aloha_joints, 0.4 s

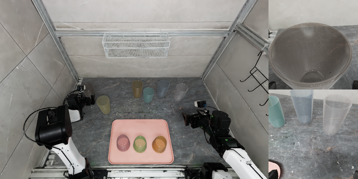R joints -1 47 23 -5 -13 -7, 300 -271 169, 85 21 -47, 24 -97 -1, 92. L joints 18 110 47 41 20 9, 488 403 101, 93 -6 -37, -6 -100 -1, 92. Camera -46 64 800, 64 0 -77, 0 -100 0
[0.308, 1.926, 0.815, 0.712, 0.355, 0.164, 1.00, -0.012, 0.814, 0.395, -0.080, -0.225, -0.114, 1.00]

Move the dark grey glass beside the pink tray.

[0.281, 2.060, 0.939, 0.696, 0.319, 0.146, 1.00, 0.201, 1.120, 0.421, 0.303, 0.073, 0.028, 1.00]
